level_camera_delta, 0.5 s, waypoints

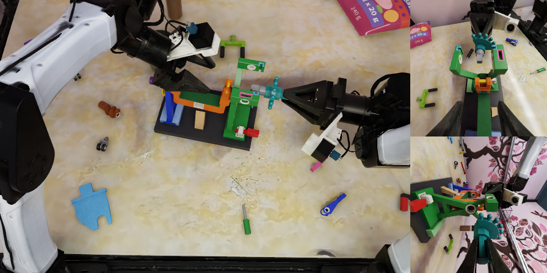R 161 570 337, -97 0 24, -1 -100 -2, 15. L -5 550 374, 80 58 -12, -20 7 -98, 53. Camera 712, -1 91 41, 100 1 0

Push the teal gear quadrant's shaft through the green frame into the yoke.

R482523496496497501485 L507506495491501501501
